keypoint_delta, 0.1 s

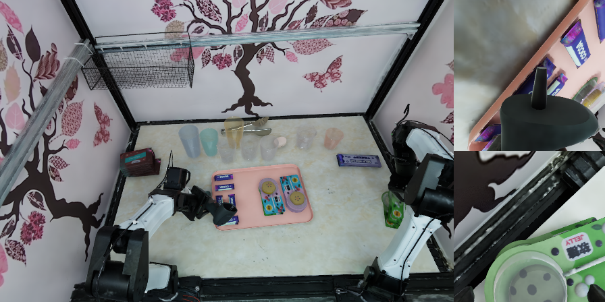R 588 795 413, 36 87 -35, -67 -1 -74, 89. L -104 820 383, 57 78 26, 47 -57 68, 33. Camera 886, -4 79 61, 100 5 0

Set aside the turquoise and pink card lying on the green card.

R474478496481515524507498495 L500500500485518477516481522
